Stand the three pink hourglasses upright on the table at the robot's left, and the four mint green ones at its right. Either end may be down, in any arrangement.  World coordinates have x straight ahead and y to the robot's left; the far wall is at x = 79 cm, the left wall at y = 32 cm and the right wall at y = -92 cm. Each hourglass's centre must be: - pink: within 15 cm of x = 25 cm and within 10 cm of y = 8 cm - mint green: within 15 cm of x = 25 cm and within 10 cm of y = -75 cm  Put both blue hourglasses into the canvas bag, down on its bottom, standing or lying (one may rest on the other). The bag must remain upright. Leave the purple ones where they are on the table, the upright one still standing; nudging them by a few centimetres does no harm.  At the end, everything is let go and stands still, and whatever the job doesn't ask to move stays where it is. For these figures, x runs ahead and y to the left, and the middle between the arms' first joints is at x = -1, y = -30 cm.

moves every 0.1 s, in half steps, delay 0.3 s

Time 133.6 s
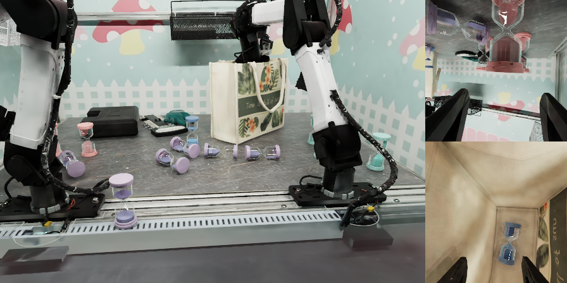C521 R540540524524579556578519440051 L385560415517565574402501522064

R505416482510494499500
R506408481513492498500
R489410466510488499500
R470412455508482498500
R446442446502478497500
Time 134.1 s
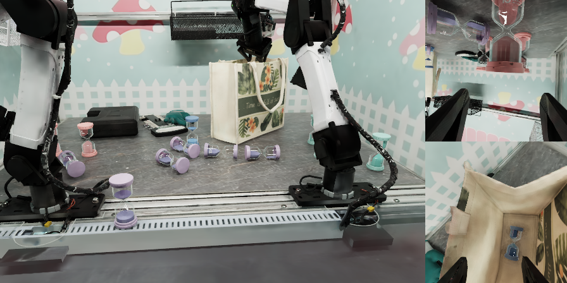C521 R541523522522575563578525443051 L385560415517565574402501522064

R430472442496476495500
R427494442490478494500
R447504463491484495500
R449508464491486495504
R443520463490486494500
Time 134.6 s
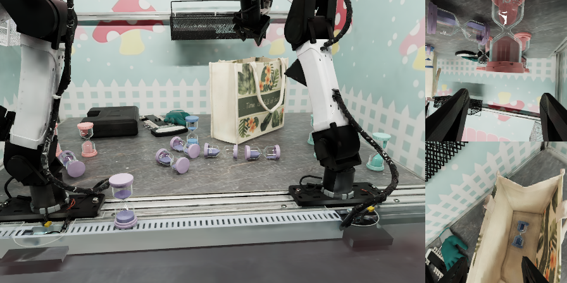C521 R531509512513571569584528454051 L385560415517565574402501522064

R432516454489484496500
R442512465492486498500
R441520466490486497500
R438538467487486495500
R426538460487484495500
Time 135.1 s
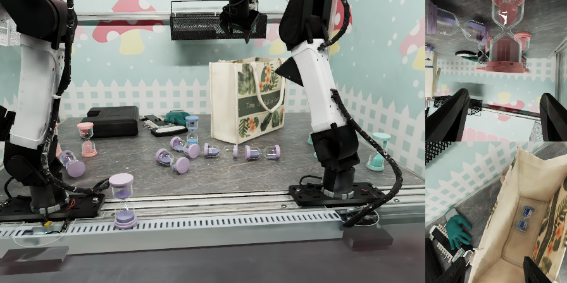C521 R520505502506573569590527464054 L385560415517565574402501522064

R436536471489488496500
R434548474487488495505
R434564479483488490505
R423580477479486488500
R435574484481488489500
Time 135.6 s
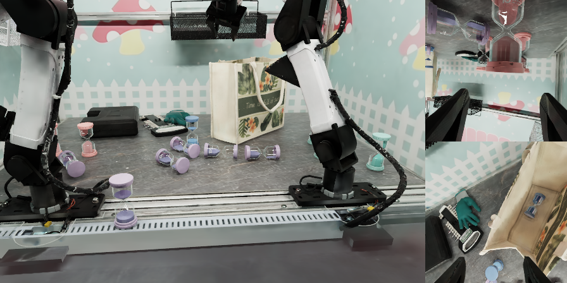C521 R509505493499574567593525473057 L385560415517565574402501522064

R436584487478488490500
R437588489477488492500
R426600488475484491500
R437590489477486492500
R436598487477486492500
